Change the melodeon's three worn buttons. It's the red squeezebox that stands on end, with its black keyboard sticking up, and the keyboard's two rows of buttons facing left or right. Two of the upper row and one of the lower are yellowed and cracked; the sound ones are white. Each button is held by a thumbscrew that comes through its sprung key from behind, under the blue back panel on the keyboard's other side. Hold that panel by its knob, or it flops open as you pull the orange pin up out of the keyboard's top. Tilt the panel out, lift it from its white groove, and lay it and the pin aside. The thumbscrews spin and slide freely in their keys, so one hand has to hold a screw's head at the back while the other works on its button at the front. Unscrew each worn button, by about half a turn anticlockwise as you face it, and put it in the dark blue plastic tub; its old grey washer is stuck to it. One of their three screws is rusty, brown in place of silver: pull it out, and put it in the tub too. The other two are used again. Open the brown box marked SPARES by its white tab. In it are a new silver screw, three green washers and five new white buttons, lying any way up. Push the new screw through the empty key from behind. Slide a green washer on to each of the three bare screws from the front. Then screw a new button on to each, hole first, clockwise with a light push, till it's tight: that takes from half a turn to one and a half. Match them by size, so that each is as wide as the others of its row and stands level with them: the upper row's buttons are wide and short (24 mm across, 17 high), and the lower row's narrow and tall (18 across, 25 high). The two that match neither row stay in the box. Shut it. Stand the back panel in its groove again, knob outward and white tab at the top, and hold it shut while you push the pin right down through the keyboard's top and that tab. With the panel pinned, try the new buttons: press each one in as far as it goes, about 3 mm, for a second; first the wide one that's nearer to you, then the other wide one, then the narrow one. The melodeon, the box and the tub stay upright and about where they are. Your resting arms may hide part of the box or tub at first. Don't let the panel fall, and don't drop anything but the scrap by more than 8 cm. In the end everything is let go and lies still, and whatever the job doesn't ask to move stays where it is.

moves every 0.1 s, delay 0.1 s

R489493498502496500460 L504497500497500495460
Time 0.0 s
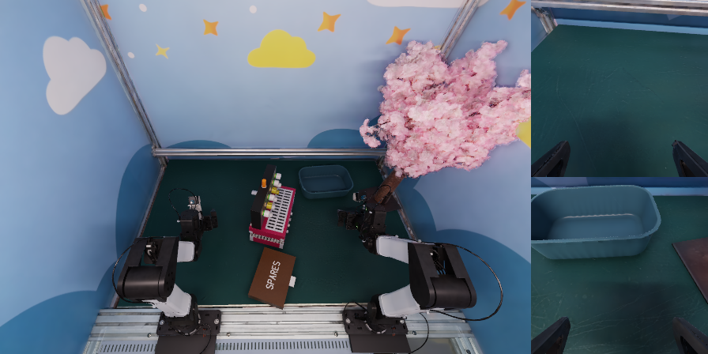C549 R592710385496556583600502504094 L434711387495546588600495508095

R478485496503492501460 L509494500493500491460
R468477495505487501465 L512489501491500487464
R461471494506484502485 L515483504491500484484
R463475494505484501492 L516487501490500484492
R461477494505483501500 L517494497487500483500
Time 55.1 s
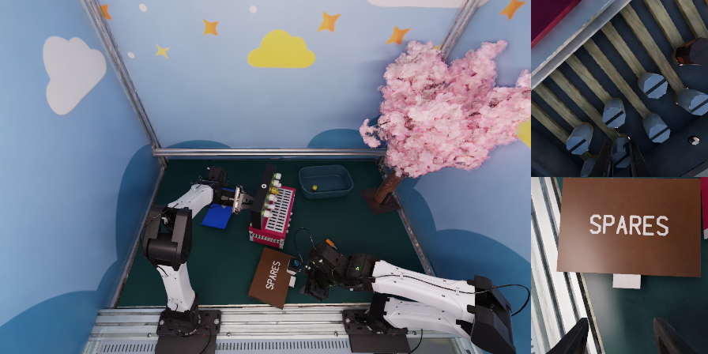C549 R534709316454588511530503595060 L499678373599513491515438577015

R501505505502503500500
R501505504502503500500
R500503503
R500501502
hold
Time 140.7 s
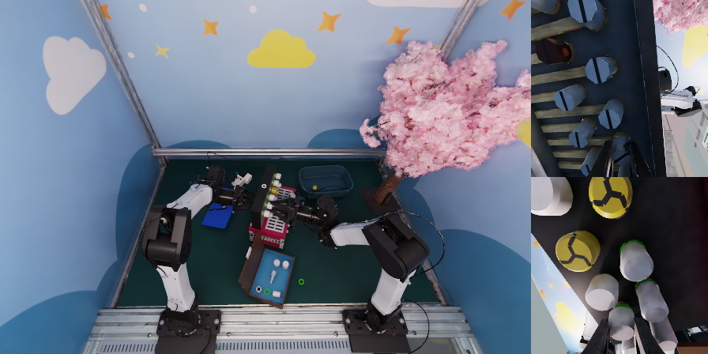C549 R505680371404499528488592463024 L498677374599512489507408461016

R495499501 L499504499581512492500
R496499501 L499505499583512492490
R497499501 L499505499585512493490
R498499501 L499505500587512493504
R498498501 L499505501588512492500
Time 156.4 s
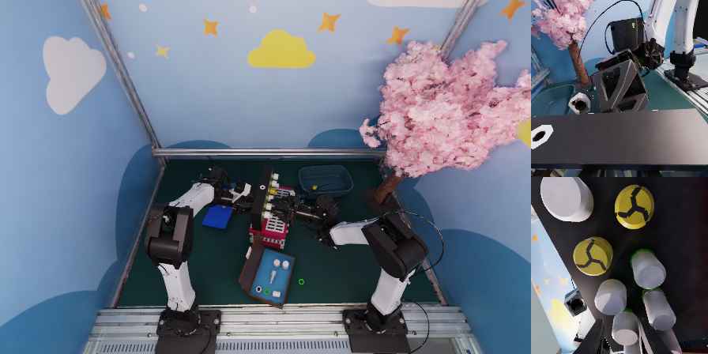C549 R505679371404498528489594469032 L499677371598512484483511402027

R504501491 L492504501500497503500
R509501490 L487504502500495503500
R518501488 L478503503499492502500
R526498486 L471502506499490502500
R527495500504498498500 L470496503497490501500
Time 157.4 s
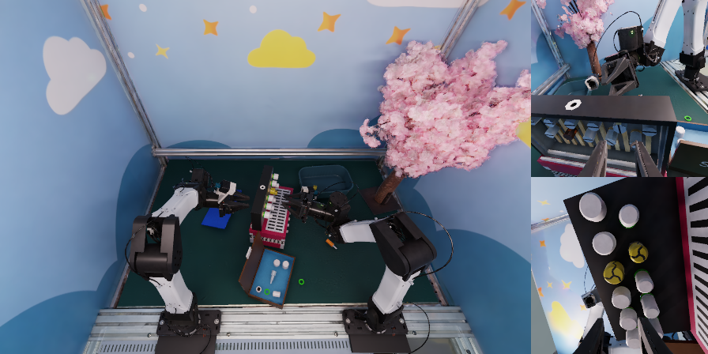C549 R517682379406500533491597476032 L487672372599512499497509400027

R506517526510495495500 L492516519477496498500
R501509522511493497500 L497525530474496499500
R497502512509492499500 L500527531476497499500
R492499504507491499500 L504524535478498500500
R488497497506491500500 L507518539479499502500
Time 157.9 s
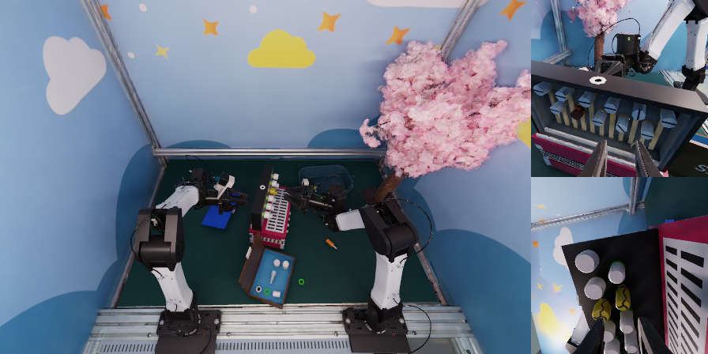C549 R520688390406501533495598483032 L486678378599511500502486401027

R486495496505492500500 L509517542480499502500
R485497496504492500500 L511519536481499503500
R485498494504493500500 L512521526481500504500
R485499494503493500500 L511519524484500504500
R488499493503493500500 L508517519488499504500
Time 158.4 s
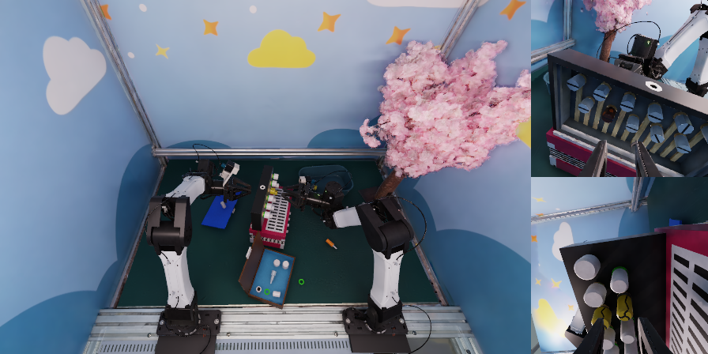C549 R518688392405500530495599485032 L489679392599511498502470405027

R491497494503494500500 L509517510489500503500
R493496494503495500500 L511518505492501503500
R493496493503495500500 L512518504494502503500
R493497493503495500500 L511518504495501503500
R493496493503495500500 L509517505496501503500
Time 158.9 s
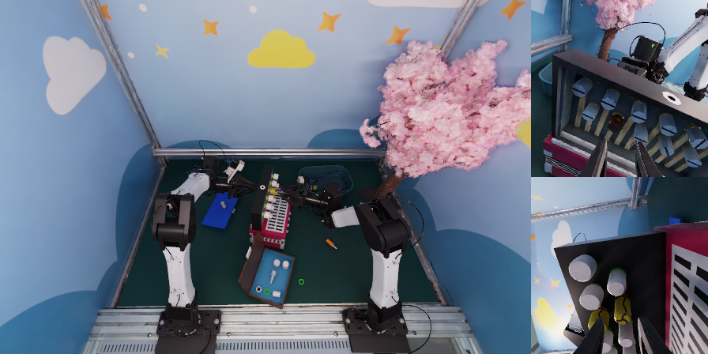C549 R516688392404499529495599486032 L493680394599511496500464407027

R494497494503495500500 L509517505496501503500
R497498496502497500500 L510517505496502503500
R499500498 L508517504496501503500
L505517504473497504500
L502517503450493505500
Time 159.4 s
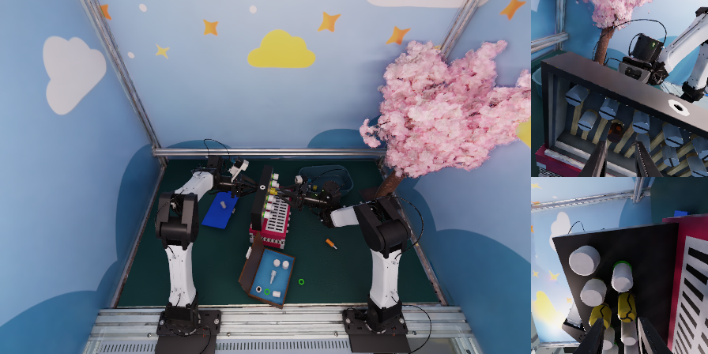C549 R515687391403498525495599488032 L496680394599512493498461408027

L500517503431491506500
L500518503421490507500
L500517503416489507500
L501517504414488507500
L501517504413488507500
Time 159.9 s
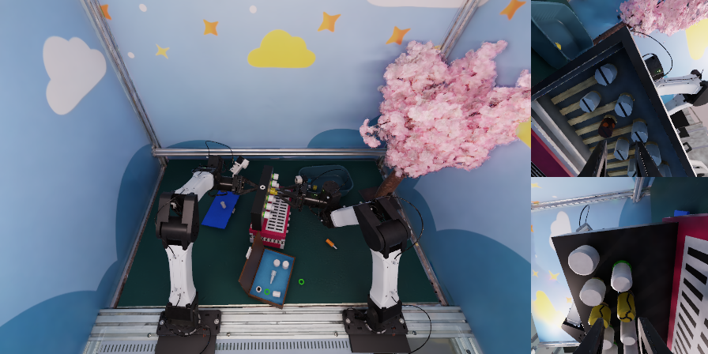C549 R515687391403499525496599488032 L496680394599511494507408461027

L501517504413488507500
L500517503412488507500
L500517503412488507500
L500517503436491506500
L500517503459494505500
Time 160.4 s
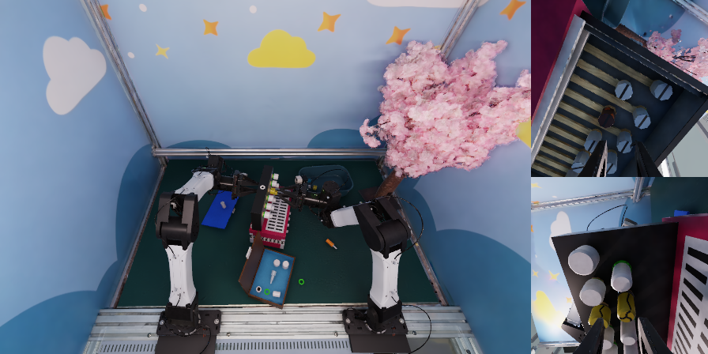C549 R515687391403499525496599488032 L496680394599511496511418555027

L500517503477497504500
L500517503486498503500
L501517504490498503500
L501517504493499503500
L500516503495499502500
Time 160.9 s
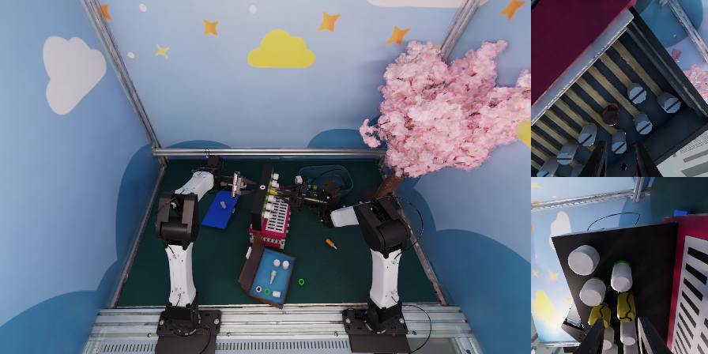C549 R515687391403499525496599488032 L496681394599512497510434574027

L500513502497499502500
L500505501
hold
hold
hold
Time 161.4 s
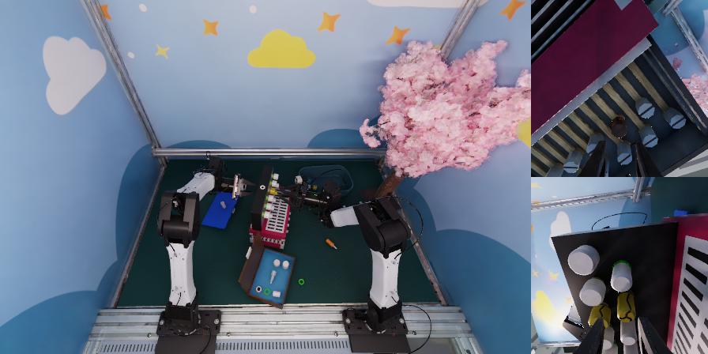C549 R515687391403499525496599488032 L496685395599514497511437577027

hold
L501498499
L501497500
L501496500
L500496500
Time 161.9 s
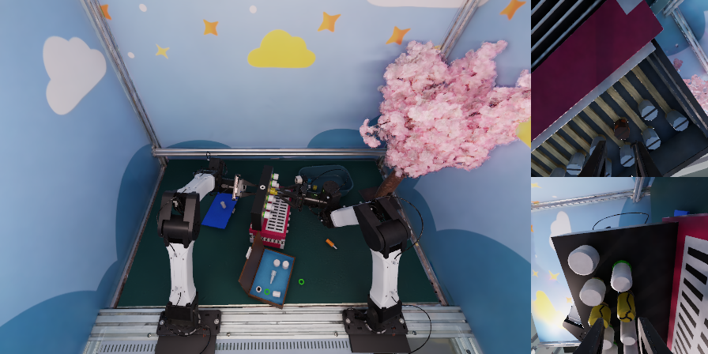C549 R515687391403499525496599488032 L496686395599514497511437577027

L500496500
L500496500
R500502500499499500500 L501496500
R499502500498499499500 L503497500500501500500
R497504500497498499500 L505498500500502500500
R496504501496498499500 L507499500501503500500
R496503502496498499500 L506500501
R497502503497499499500 L505505501
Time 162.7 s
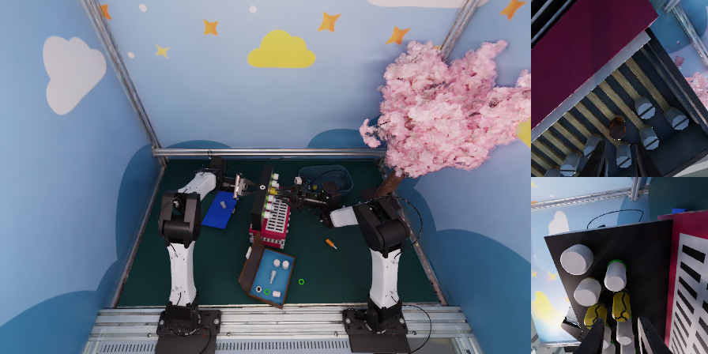C549 R514689390403500523497599486032 L498683395599513495512435575027

R498498503 L504509501
R498496504 L505510501498502500500
R497496504 L506511501498502500500
R496496504 L507511501498502500500
R496497504500499500500 L507512501
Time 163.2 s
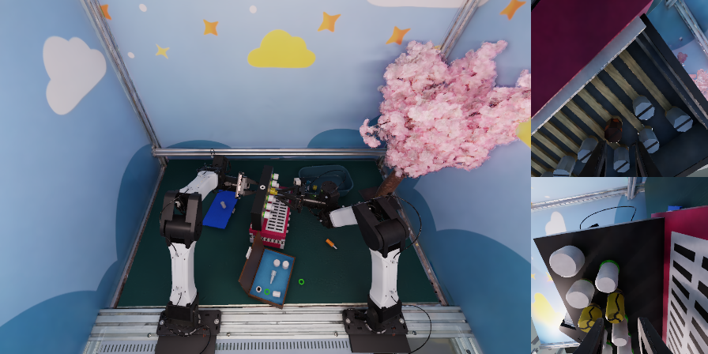C549 R514689390403501523497599485032 L500683394599513493514435574027

R496499504 L507512502498502500500
R496498504 L509511501498502500500
R495497503500499500500 L510511501498503500500
R495497503 L510511500499503500500
R495497503 L510511500499503500500
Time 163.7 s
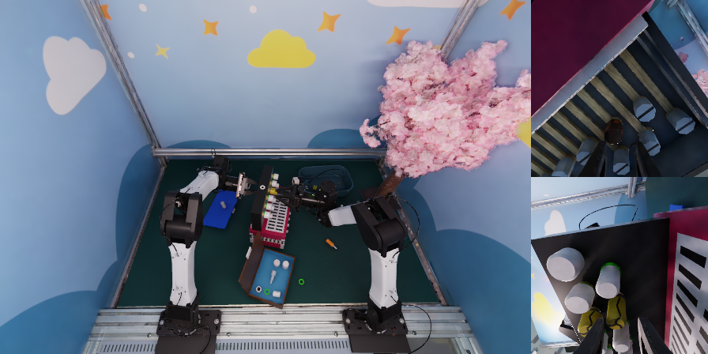C549 R512689391402500521497599485032 L500683394599514493514436576027

R497498503 L509511500
R498498503 L509511500
R499498503 L509511500
R499498503 L510511500
R499498502 L509511500
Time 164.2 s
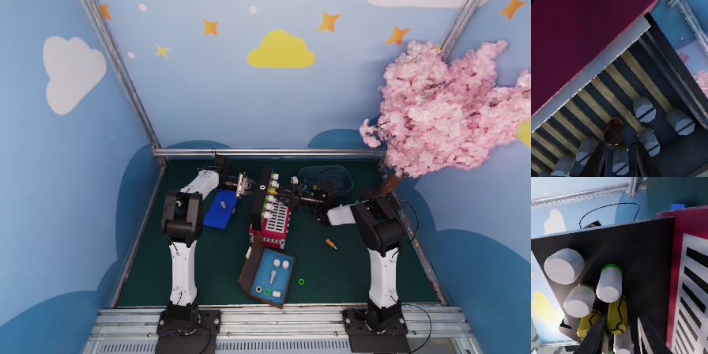C549 R511688391402500521497599485032 L500683394599513493514436576027

L509511500
L509511500
L509511500
L509511500
L506511501500501500500
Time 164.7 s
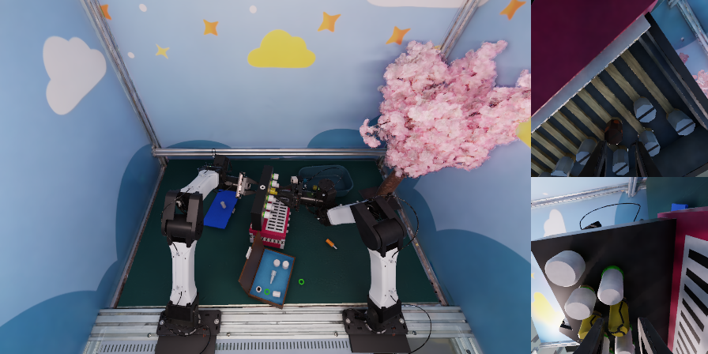C549 R511688391402501521497599485032 L500683394599513493514436576027

L504510501
L498510502500499500500
L493509502500498500500
L492509502
L489505502499497500500
L486503503499496500500
L485503503499496500500
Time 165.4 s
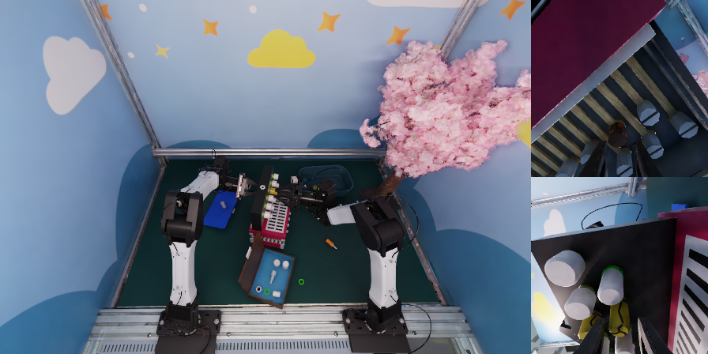C549 R511688391402501521497599485032 L500685394599513493514436575027

L484499504499496500500
L484496504500496500500
L485496503500496500500
L490496502
L494496501500499500500
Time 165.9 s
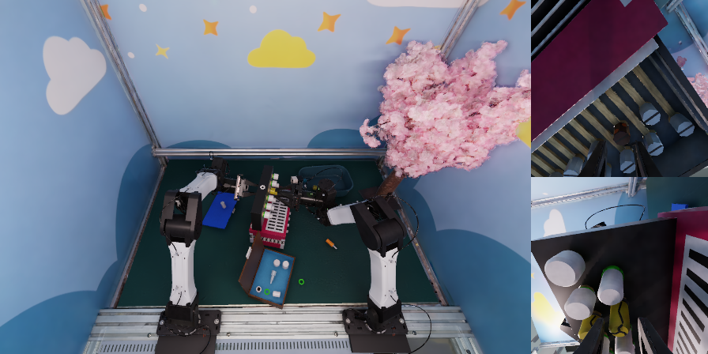C549 R511688391402501521497599485032 L498686394599513495512437576027

L494494501
L494493502
L494496502
L494497501
L494497502
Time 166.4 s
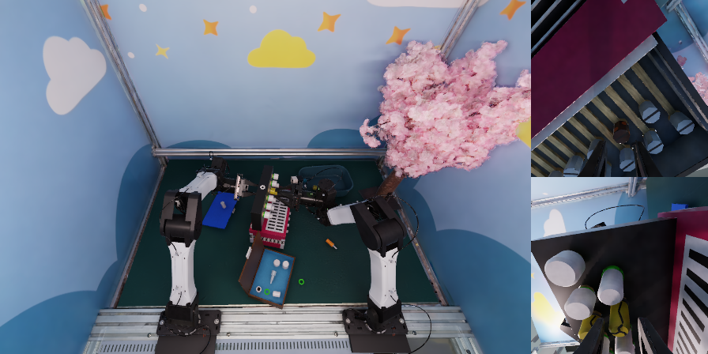C549 R511688391402501521497599485032 L498685394599513495513436576027

L494497502
L495497503
L495497503
L496498502
L498499501
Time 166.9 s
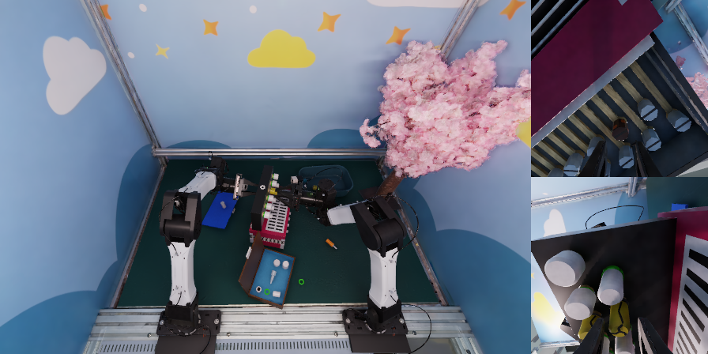C549 R511688391402501521497599485032 L497685395599513495512436576027

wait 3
L501499499
L502500499
L504501499500501500500
L506502499499502500500
L507502498
L506502499
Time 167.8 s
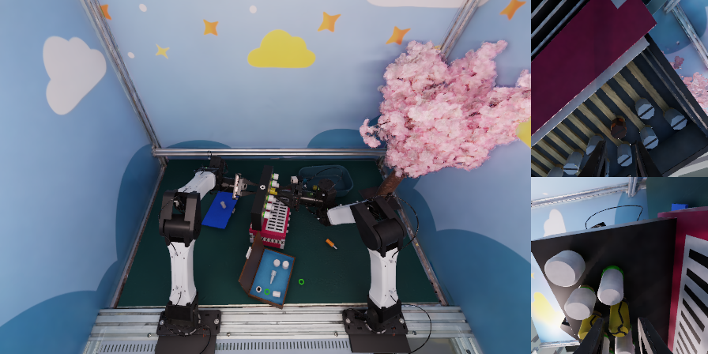C549 R511688391402501521497599485032 L496684395599513496512435575027

L507505498
L509506498499503500500
L511507497498503500500
L512507497498503500500
L513510497498503500500
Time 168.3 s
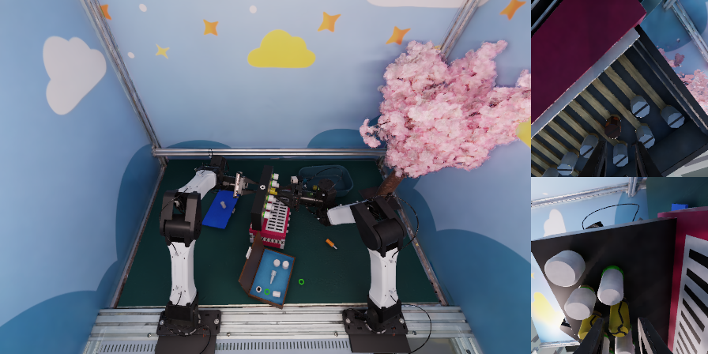C549 R511688391402501521497599485032 L498683395599513495513434574027

L512510498498503500500
L511510499498503500500
L510510500497503500500
L508510500497502500500
L507511500498502500500
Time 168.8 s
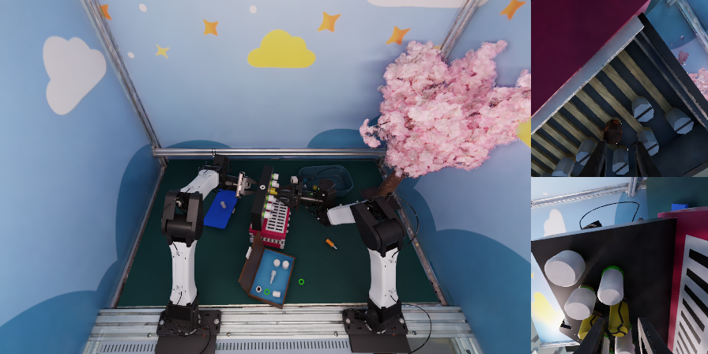C549 R511688391402501521497599485032 L500683395599513493514435574027

L507511500
L507511500
L507511500
L507511500
L507510499
L507510499
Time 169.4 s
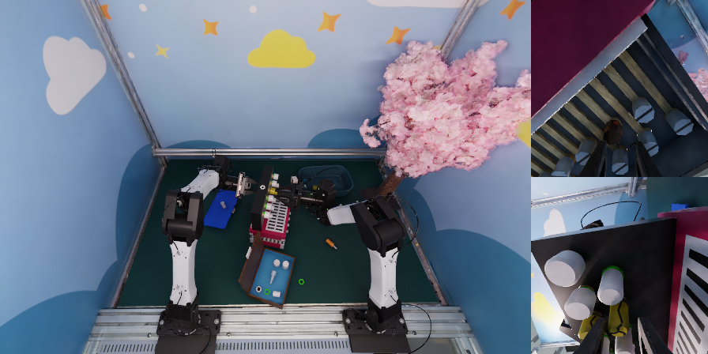C549 R511688391402501521497599485032 L500683395599512492514435575027

L507510500
L504510500
L502510500500500501500
L496509501499498501500
L491508502499497501500
L490507501499497502500
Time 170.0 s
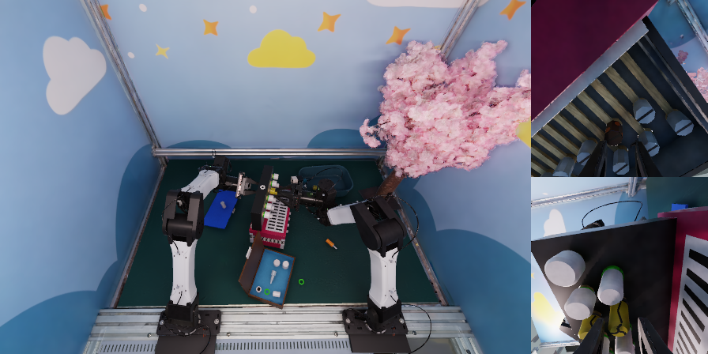C549 R511688391402501521497599485032 L500684395599512492513435575027

L488502501499497502500
L487501501498496502500
L484501502499496502500
L484500501498495502500
L486499500499496501500
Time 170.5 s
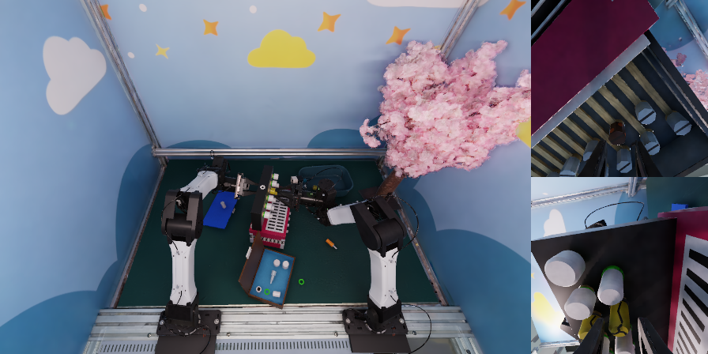C549 R511688391402501521497599485032 L498685395599512494512435575027

L488498499498497501500
L493495499
L497494499500499501500
L497494499
L497494499
L497494499
L497494499
L497494500
L497494499
L497494499
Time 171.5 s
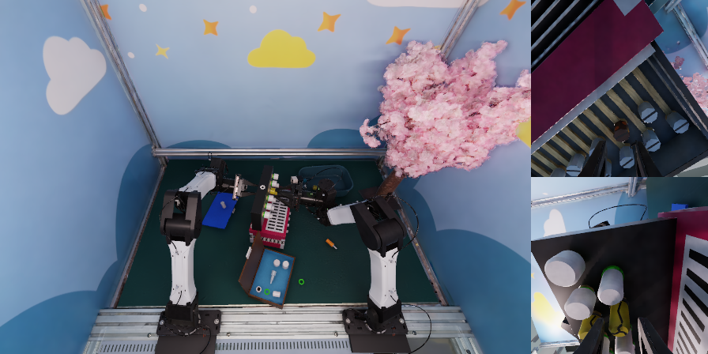C549 R511688391402501521497599485032 L496686395599512495512437577027

L497494500
L498494500
L498495500
L498497501
hold
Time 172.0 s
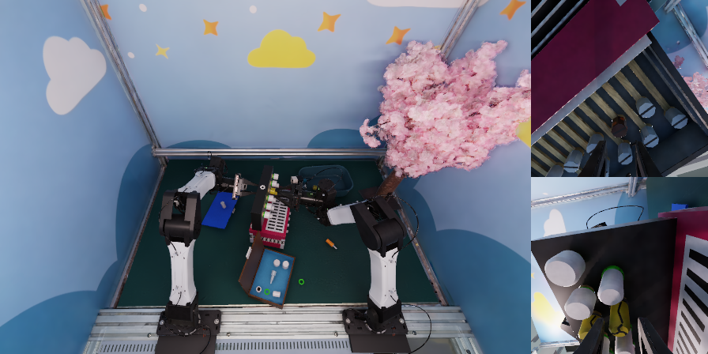C549 R511688391402501521497599485032 L496684395599513496512436576027

L499502501
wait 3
L502502500
L504503500
L507504499500501500500
L510506497499502500500
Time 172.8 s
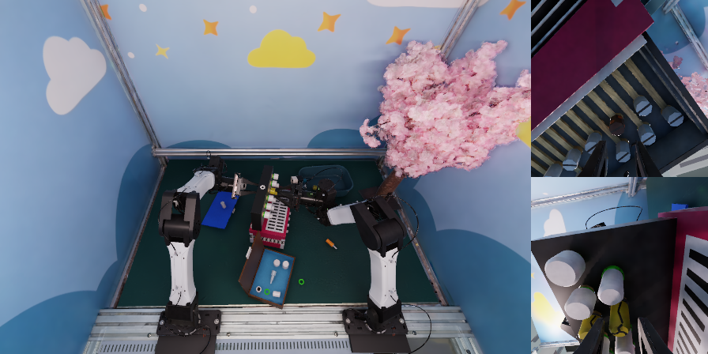C549 R511688391402501521497599485032 L496684395599513496511436576027

L510505497
L509505497499502500500
L510506496499503500500
L510506496499503500500
L512507497499503500500
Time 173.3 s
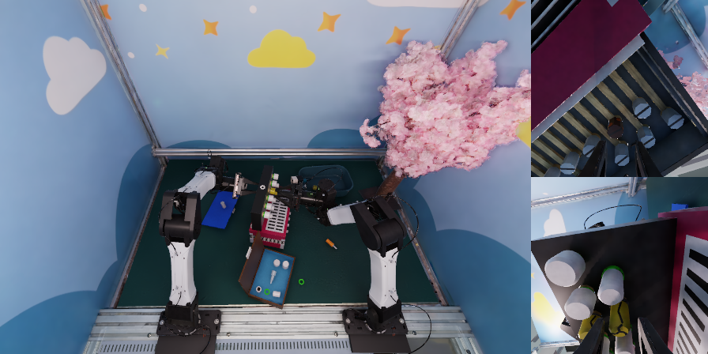C549 R511688391402501521497599485032 L497684396599513496512435576027

L513508497499504500500
L513508497499504500500
L513508498499504500500
L512513498498503500500
L511515498498503501500
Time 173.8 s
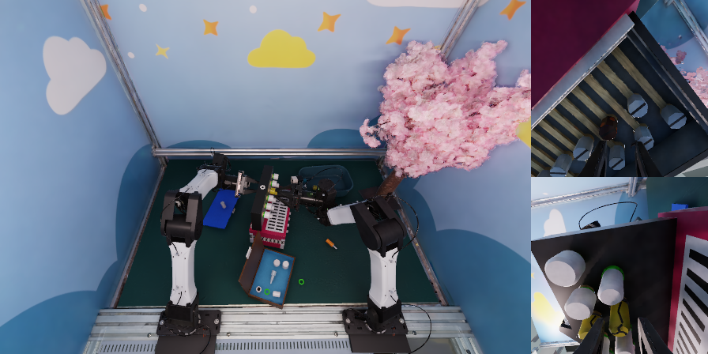C549 R511688391402501521497599485032 L500682395599513493514433573027

L509516498497502501500
L509516498497502501500
L509516498497502500500
L509516498496502500500
L509516497496502500500
L509516497496502501500
L508514496496502501500
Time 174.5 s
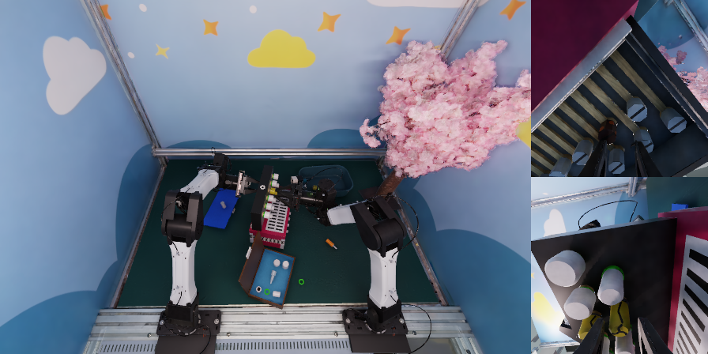C549 R511688391402501521497599485032 L500683396599513493514433573027

L507511495497502501500
L507510495497502501500
L507509495497502501500
L507509495497502501500
L506509497
L504509498
L501509499498500501500
L499510501
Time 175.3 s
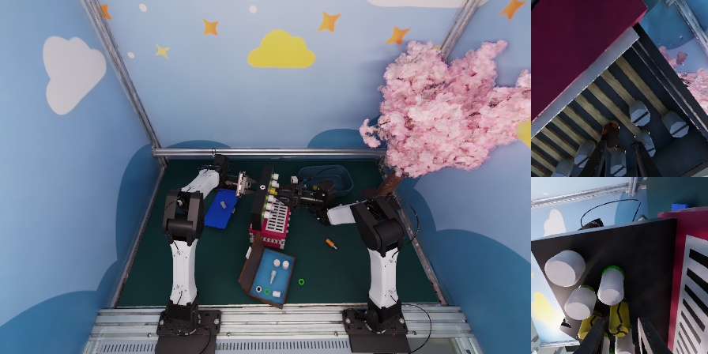C549 R511688391402501521497599485032 L500683396599512493514435574027

L497510502
L495509503499498501500
L492507505
L492505504
L493501504
